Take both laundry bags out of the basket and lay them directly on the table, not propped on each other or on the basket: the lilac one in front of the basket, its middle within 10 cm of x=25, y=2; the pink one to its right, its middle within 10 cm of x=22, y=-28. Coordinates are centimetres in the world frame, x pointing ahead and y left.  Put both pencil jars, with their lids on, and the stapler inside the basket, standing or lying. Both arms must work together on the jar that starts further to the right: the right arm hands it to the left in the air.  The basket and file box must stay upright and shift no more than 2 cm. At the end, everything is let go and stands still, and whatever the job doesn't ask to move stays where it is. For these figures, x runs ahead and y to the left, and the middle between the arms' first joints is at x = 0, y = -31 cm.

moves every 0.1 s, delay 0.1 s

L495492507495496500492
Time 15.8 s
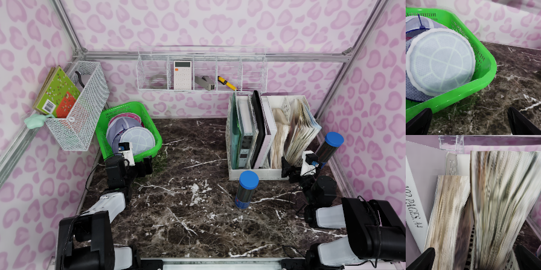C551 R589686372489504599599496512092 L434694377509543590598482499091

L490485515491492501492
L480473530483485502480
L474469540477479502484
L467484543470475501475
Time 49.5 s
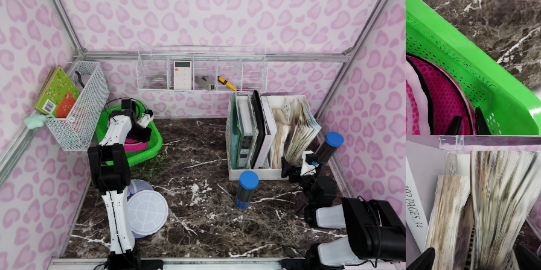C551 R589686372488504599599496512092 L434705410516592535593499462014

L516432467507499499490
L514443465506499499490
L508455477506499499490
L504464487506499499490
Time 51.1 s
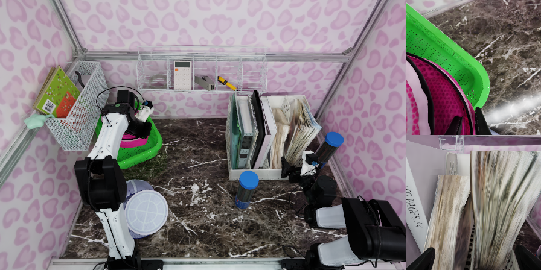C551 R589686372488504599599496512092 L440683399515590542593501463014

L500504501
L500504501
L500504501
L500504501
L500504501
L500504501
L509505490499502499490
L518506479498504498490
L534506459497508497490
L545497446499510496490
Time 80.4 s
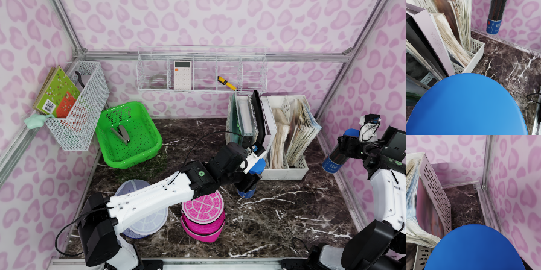C551 R631660372512552584599501485064 L541662342569557544553501415062

L501503501
L501503501
L501503501
R500502499 L500503501
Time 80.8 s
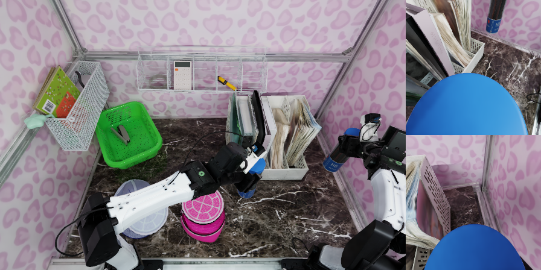C551 R631660373513551585599500485064 L541662342569557544553501415062

R500503499 L501503501
R500503499 L501503501
R500503499 L501503500
R500503499 L501503500
R500503499 L500504500
R500503499 L500504500
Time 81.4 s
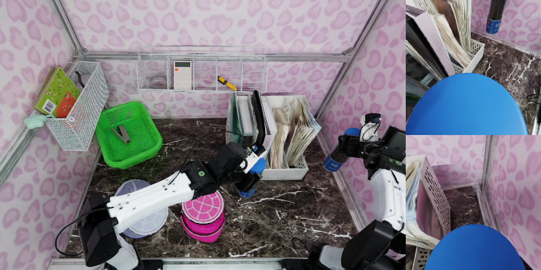C551 R631659373513551585599500485064 L542662343570556545553501415062

R500503500 L487502506500496501490
R500503500 L473500512499492501490
L450496521499485501490
L430486530500480500490
R491499489499496501490 L417479535501476499490
R481497478500491501490 L415480536501475500490
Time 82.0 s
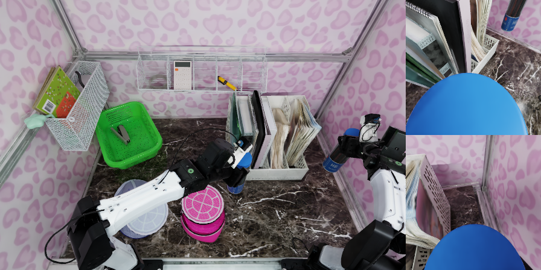C551 R631660372512551585599500486064 L528662350563557553564501423062

R467495464499484501490 L417489536499475501490
R455495455499479501490 L419498536497476502490
R444498453497474502490 L421504538496477503490
R437503454496470503490 L423504539496478502490
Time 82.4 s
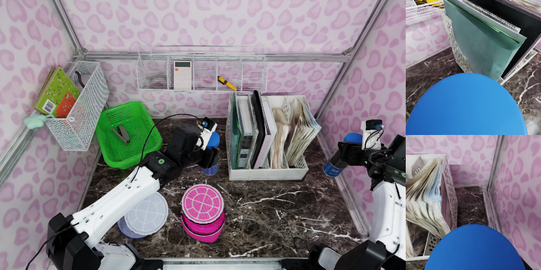C551 R624655362504548588600497497064 L503656365547554569582501443062

R430508460494467505490 L426502540497480502490
R426510463493465506490 L429500542498481501490
R421510469493464506490 L433498544498482501490
R416507473494463506490 L435497546499482501490
